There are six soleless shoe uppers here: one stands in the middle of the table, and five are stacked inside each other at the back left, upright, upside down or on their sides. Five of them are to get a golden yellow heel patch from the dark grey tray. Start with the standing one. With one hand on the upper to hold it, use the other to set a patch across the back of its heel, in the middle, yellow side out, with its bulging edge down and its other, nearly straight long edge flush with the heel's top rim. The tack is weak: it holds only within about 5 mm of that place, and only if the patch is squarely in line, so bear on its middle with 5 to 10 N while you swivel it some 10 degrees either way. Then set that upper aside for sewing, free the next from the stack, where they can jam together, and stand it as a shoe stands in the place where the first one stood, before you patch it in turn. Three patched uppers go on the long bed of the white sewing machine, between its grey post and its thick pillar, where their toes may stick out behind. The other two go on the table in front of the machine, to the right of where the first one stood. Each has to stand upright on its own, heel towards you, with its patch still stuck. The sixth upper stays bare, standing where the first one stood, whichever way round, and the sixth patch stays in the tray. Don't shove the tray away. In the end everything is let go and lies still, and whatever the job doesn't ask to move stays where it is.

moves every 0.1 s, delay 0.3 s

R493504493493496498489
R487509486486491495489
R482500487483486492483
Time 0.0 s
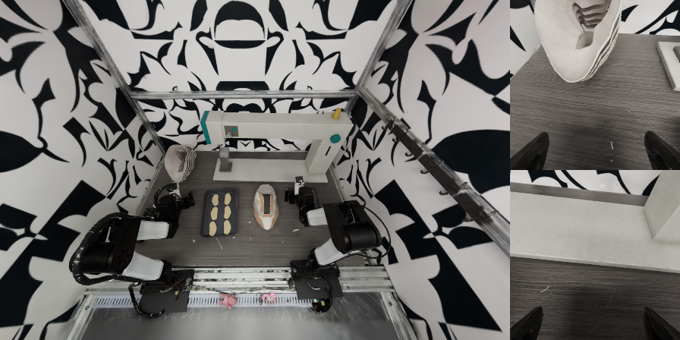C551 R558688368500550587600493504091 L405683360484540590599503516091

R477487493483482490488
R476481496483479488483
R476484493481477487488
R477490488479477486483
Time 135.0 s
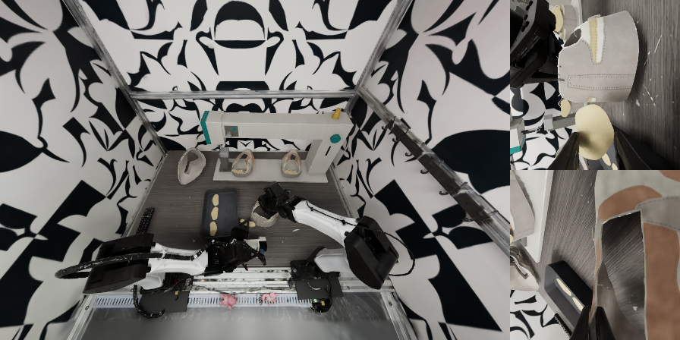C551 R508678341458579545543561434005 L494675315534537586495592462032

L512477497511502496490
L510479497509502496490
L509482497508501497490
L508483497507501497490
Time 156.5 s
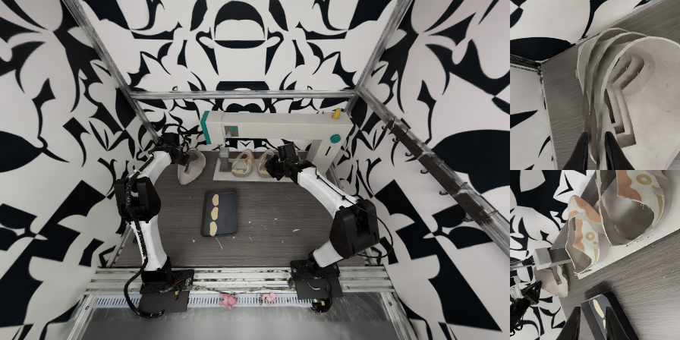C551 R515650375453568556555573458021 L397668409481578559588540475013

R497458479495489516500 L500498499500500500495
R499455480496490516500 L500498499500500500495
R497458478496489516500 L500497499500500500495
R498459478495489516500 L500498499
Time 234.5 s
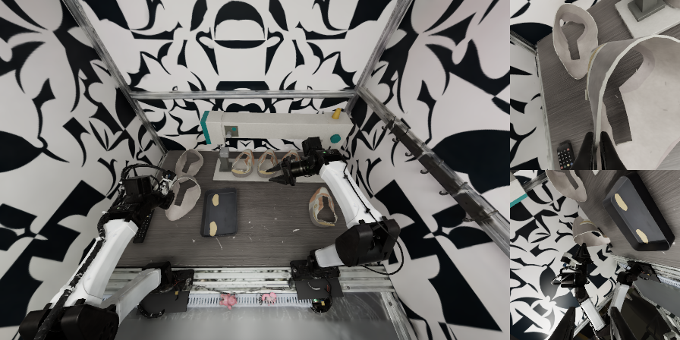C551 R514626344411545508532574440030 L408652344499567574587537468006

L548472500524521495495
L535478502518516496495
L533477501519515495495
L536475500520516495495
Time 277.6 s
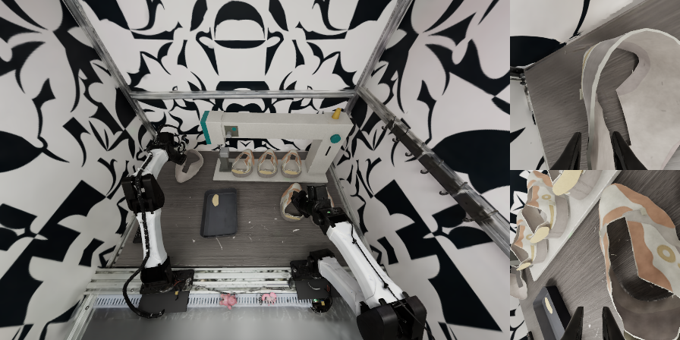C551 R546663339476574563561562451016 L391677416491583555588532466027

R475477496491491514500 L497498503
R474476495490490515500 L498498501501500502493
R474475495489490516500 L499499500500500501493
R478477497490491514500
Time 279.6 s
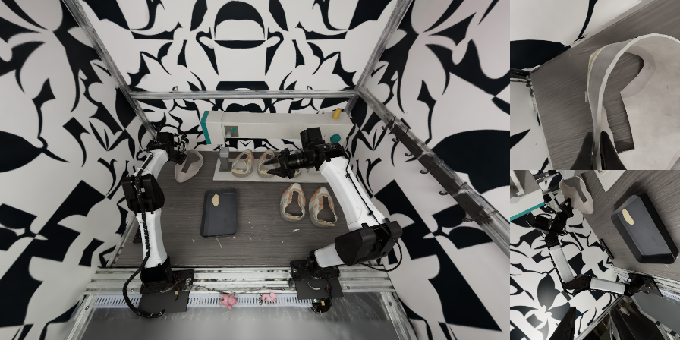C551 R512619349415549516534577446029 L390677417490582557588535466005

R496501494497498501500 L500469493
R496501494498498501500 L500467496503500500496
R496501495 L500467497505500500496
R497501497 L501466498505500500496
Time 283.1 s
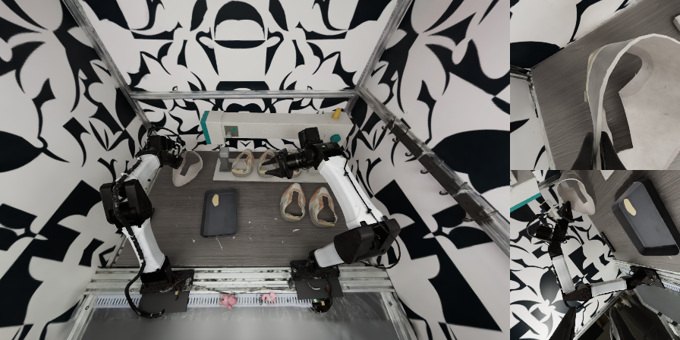C551 R510618347413548512534576444029 L394665403499576564587532463005

L518464483521513499496
L520457480523514499496
L521449481526514500496
L521454481524513500496
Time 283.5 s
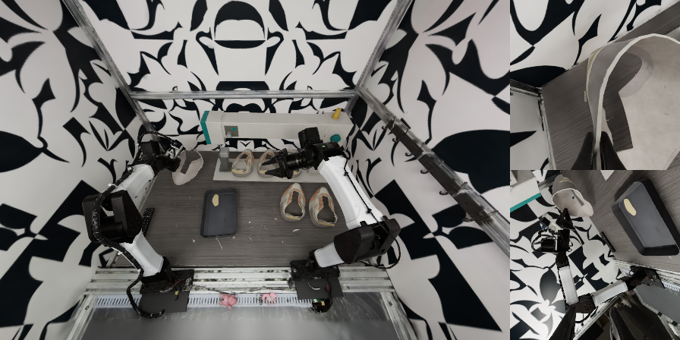C551 R510618347413548512534576444029 L399658396509564576585535460005

L524453480524514500496
L525454479525515499496
L523459479522513500496
L525458477523514500496
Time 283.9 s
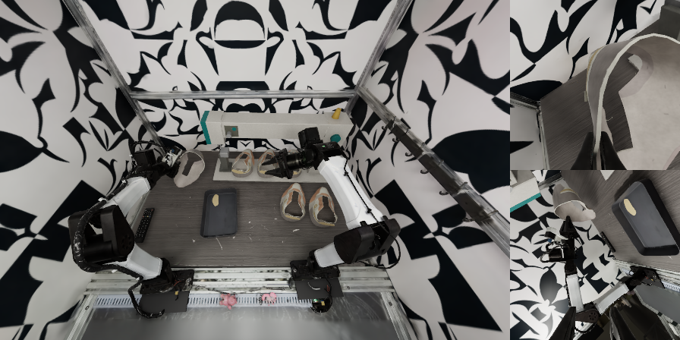C551 R510618347413548512534576444029 L404652387519552583582538457005

L528456476524514499496
L527460477522513499496
L529459475522513499496
L530458474523514498496
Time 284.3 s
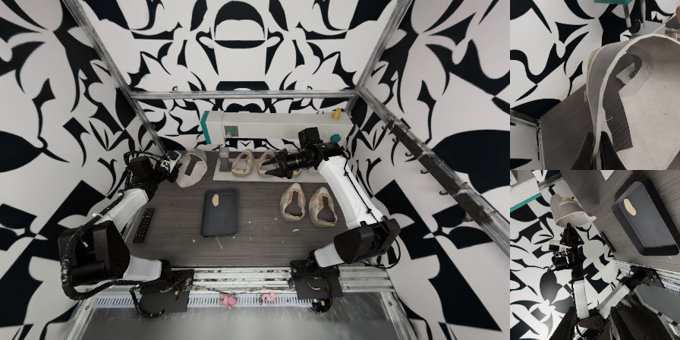C551 R510618347413548512534576444029 L410646379530538587579542455005

L528461475522513498496
L532460473522513498496
L534460472523514498496
L532462472521513498496
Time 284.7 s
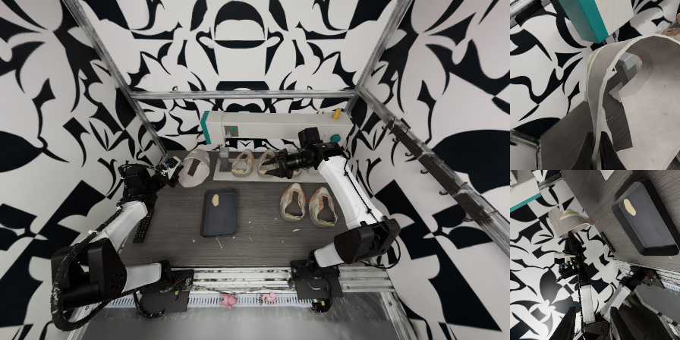C551 R510618347413548512534576444029 L417640371540523589575547454005

R500500498499500500500 L532462471521512497496
R500500497498500500500 L532462470522512497496
R500501496 L531465471520511497496
R494495492492498502500 L532465471520511497496
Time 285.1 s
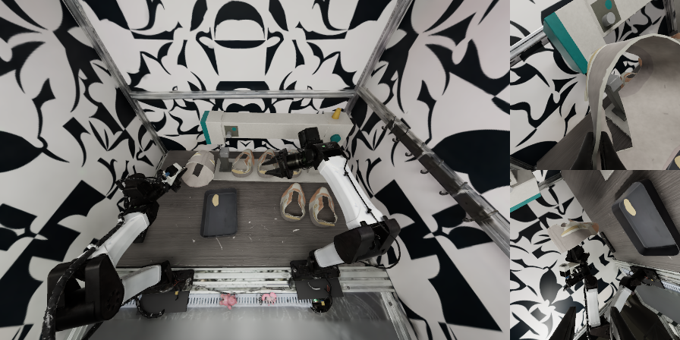C551 R510618347413548512534576444029 L425634363551508586572551452005

R488490489487496504500 L533464470521510496496
R484485487485495505500 L531467470520510496496
R482479487485495506500 L531467470519509496496
R482476486485495507500 L531466470519509495496
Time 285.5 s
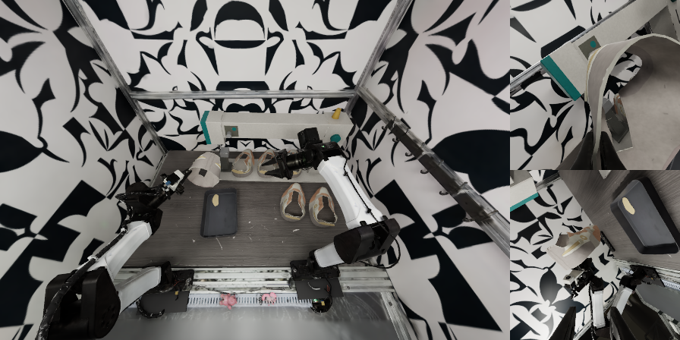C551 R510619347413548510534574441029 L435628354560494580568555452005

R483475486485495507500 L531467470519508495496
R483476487484495507500 L530469471519507494496
R483477487483495507500 L529469473518506494496
R484478487484495507500 L527470474517505493496
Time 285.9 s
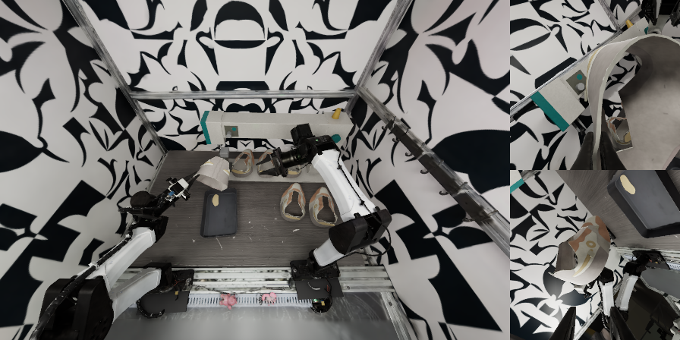C551 R504615345411546500534567434029 L446623345570482569563560451005

R488482488487496506500 L516474482514502494496
R491484490489497505500 L512480486511501495496
R492485492491497505500 L511485489509501496496
R492485493492497505500 L513489490508501497496
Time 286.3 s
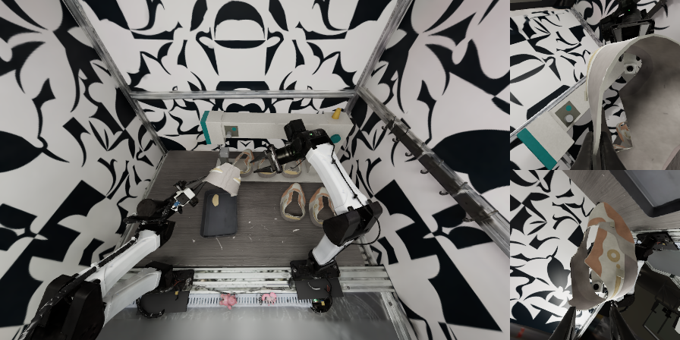C551 R498611343409541490534559427029 L458617336577470556560564452005

R492486494493497504500 L512492492507501498496
R493487494494498504500 L508492494506499498496
R495487494495498504500 L506492496505499498496
R496488495495498504500 L505493496505498498496
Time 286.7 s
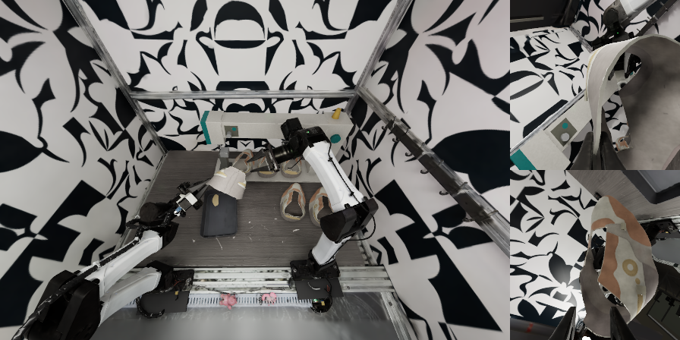C551 R496609342409538486535555424029 L463614332580465549559566452005

R496488496496498504500 L505493497505498498496
R496488496496498504500 L505493497505498498496
R496489495496498503500 L505493498504499498496
R497490495497498503500 L502494500504498498496
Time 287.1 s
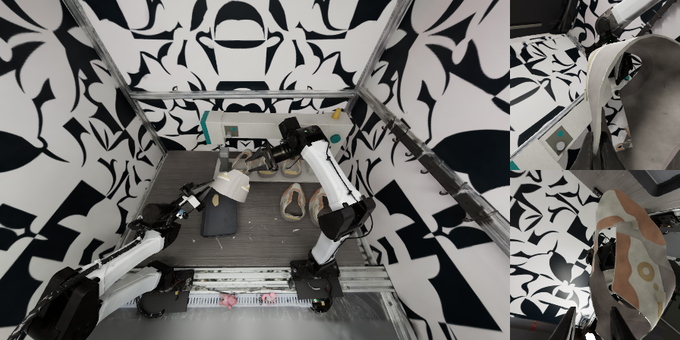C551 R494607342408537484535552422029 L466614330581463546557567452005

R498490496498498503500 L500493501503497498496
R499492496498499503500 L498492501503497498496
R499492496498499503500 L498492501503497498496
R499492496498499503500 L498492501503497498496
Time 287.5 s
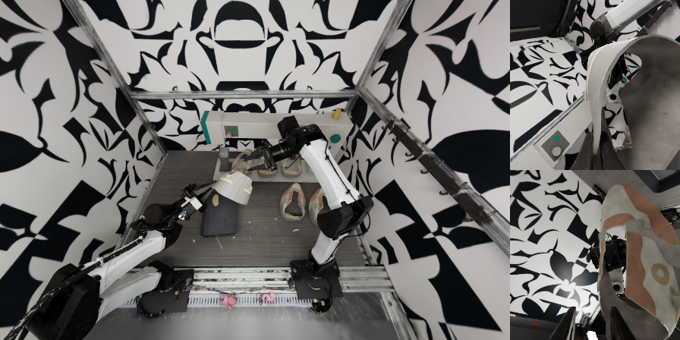C551 R493607342408536483535551421029 L468614329582463544556567452005

R499493496499499503500 L498492501503497498496
R500494497 L498492501503497498496
R500495498 L498493500503497498496
R500496499 L498494500502498498496
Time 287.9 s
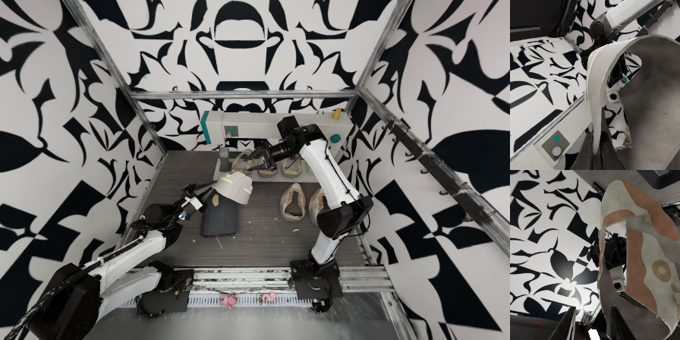C551 R493606341408535482535550421029 L468614329582463544556567452005

R500497499 L499495499
R500498499 L499497499
R501498500 L500498499
L500498499
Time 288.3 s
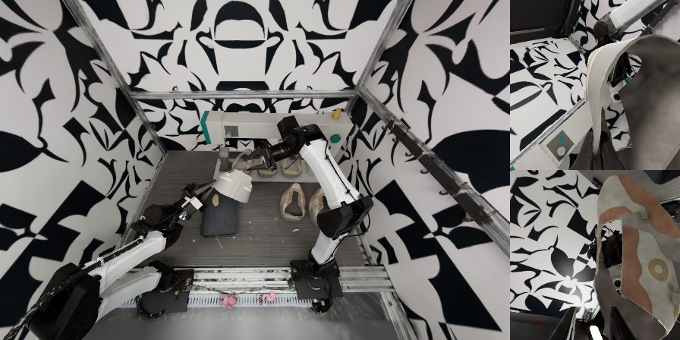C551 R493605341408533481534549420029 L468613329580461545559567455005

R501498499
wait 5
R489499500504499501494
R478499500508499503494
R470502497506499502493
R471507497
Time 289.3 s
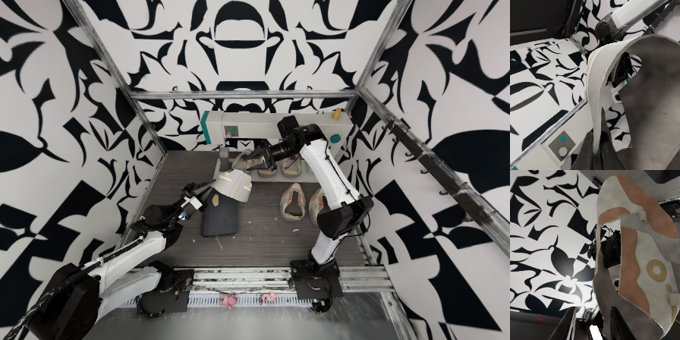C551 R493605341407533481534550421029 L467612329580460546559567455005

R479507503
R484509506499504498500
R486510506498504498500
R487511503497503498500
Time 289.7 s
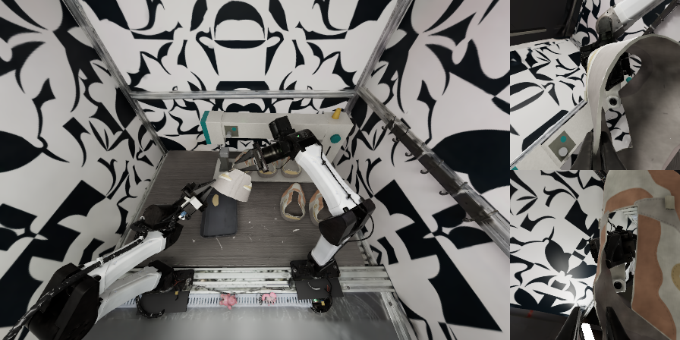C551 R485604337407531479536556425022 L467612329580460545559567455005

R488510501498503498500
R491508503499503498500
R493508502498503497500
R493509501497503497500
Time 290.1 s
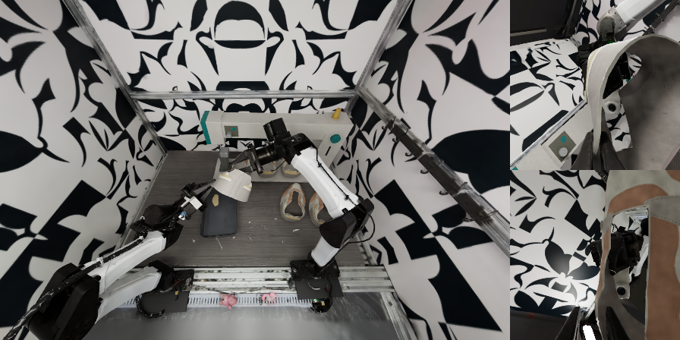C551 R481605336407530479535555424022 L467612329580460545559567455005

R494510501497503497500
R496510501497502497500
R498509503498502497500
R499509504499502497495
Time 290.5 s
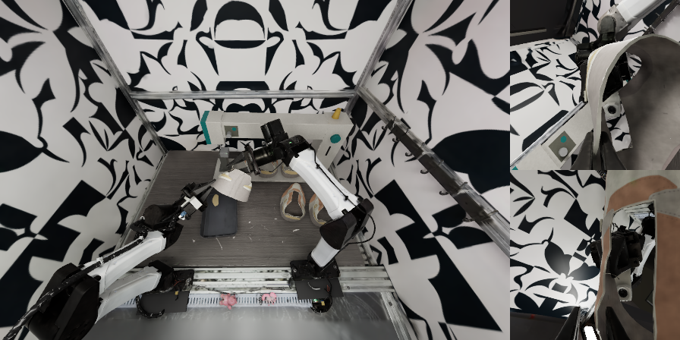C551 R479605335407530478535553423022 L467612329580460545559567455005

R499509504499502497495
R499509504498502497494
R499508504498502497500
R499508504499502497485
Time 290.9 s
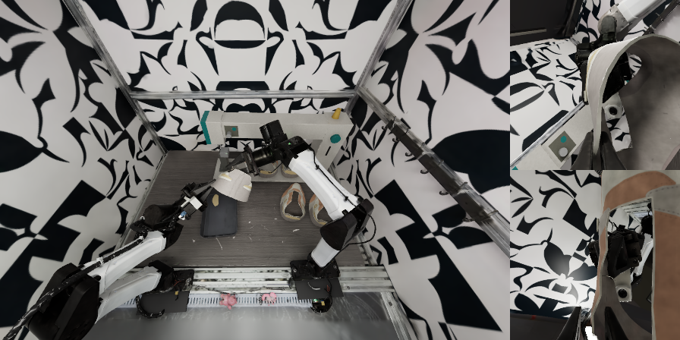C551 R478605335407530478536552423018 L467612329580460545559567455005

R499507503499502497486
R499506503499502498500
R499505503
R499506503
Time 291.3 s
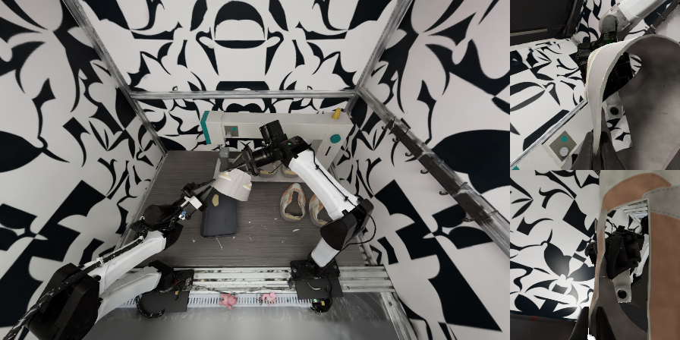C551 R478606335407531478536552422005 L467612329579460546560567456005

R499506503
R499506503
R499506503
R499505503
R499505503
R499505503
R499504503
R499504503
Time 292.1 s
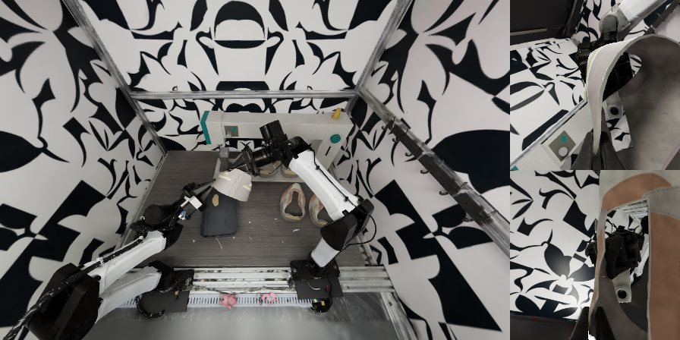C551 R478606335407531479535552422005 L467612329579460546560567455005

R499504503
R499504502
R499504502
R499504502
R499504502
R499504502
R499504502
R499503502
R499503502
R499503502
R500503502
R500503502
R499503501
R500503501
R500503501
R500502501
R500502501
R500502501
R500502501
R500502501 L500500499501500500518
R500502501 L500500499501500500518
L500500500501500500514
R502486492500496505496 L499504504
R504478488501495507496 L498504506497499500500
R504478488501495507496 L498504506497499500500
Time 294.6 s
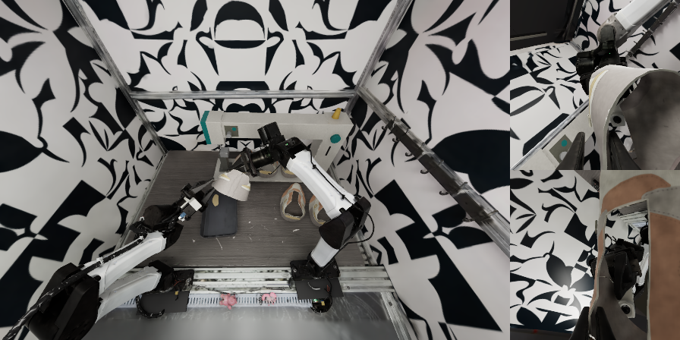C551 R477612338409537483535548420005 L468611328580459543559568456022

R504478488501495507496 L499504504
R503479488501495507496 L500503502498500500500
R503480490502496506496 L492507496
R502484493502497505496 L483512490499501501500
R502491495500499502496 L475521489495500501500
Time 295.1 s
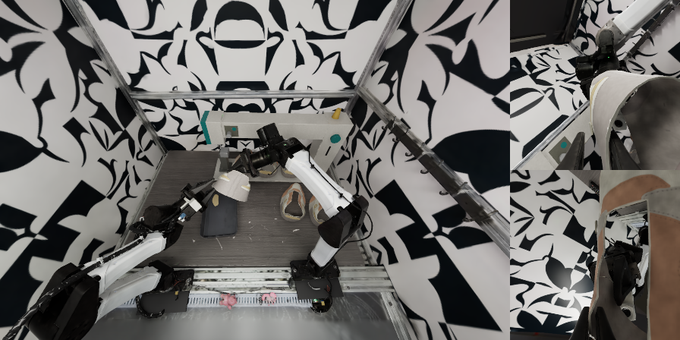C551 R477612338409537481536547420005 L468611327581459542558569457022

R501501497498500499496 L474527490491500501500
R508505506500502497496 L478531498484498501500
R516507514502504495496 L481533506477495500500
R517519518510507491496 L483532510472493500500
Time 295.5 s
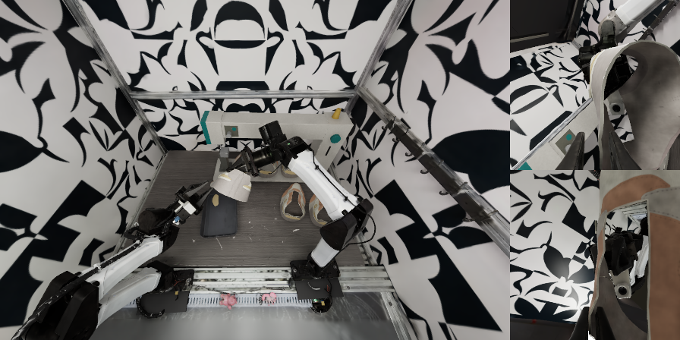C551 R478606335408532479536551422005 L462614326579459545559569458022

R514534520515510488496 L483533512468491500500
R511550515518512483496 L480536515466489500500
R512556513520514482496 L479539518465487500500
R510553512523515481496 L478538518466487500500
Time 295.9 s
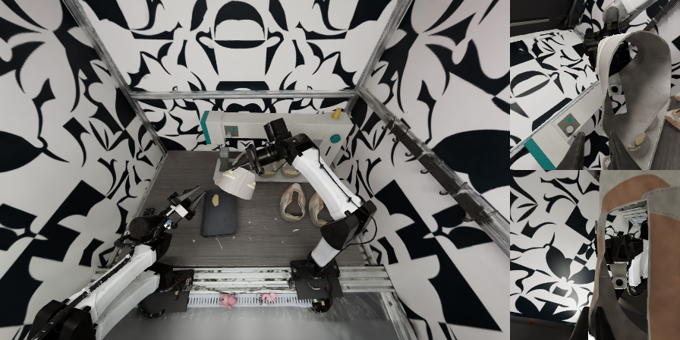C551 R482606336408535483535554423005 L455617324577464553562564454022

R509551513525515481496 L478535517467487500500
R509549516526516481496 L476532514468486499500
R510550519527517481496 L476530511469486499500
R511550521527518481496 L476528509470486499500
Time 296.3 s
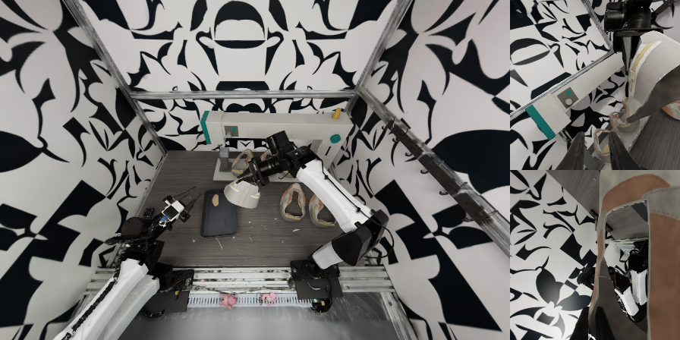C551 R487620335414551498537559428005 L449621326570478568567553448022

R512548522527518481496 L475528508470486499500
R513545522527519481496 L475528507471487499500
R514543522528519482496 L475527505472487499500
R514541521528519482496 L476526504472487498500
